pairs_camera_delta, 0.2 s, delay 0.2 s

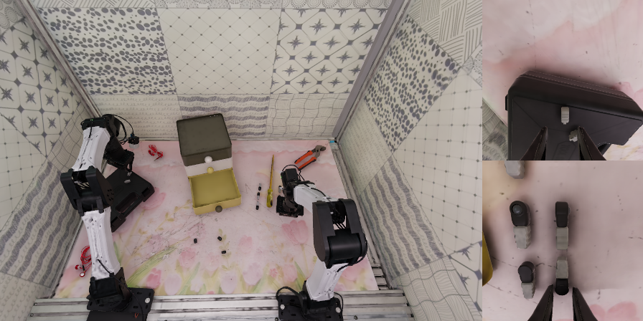R 186 214 962, 2 49 87, 99 12 -8, 20. L -480 33 980, -2 62 79, 95 27 -19, 31. Camera 908, 1 -61 -79

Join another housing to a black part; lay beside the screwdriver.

R: position x=-34 y=-31 z=-75 rotation rx=-0.7 ry=-7.9 rz=-12.6 grip=+1 | L: position x=+0 y=+0 z=+0 rotation rx=-0.1 ry=+0.0 rz=+0.0 grip=+1
